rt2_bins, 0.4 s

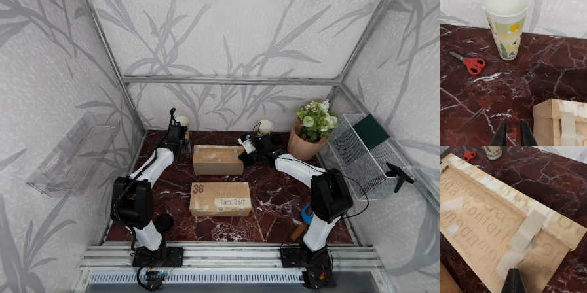R 425 -53 140, 49 56 -67, 62 -76 -19, 0. L 469 249 183, 72 5 -69, 10 -99 2, 14. Camera -139 61 879, 65 -1 -76, 0 -100 1

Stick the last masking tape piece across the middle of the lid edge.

0 128 128 128 128 128 128 255 122 159 106 129 136 137 190
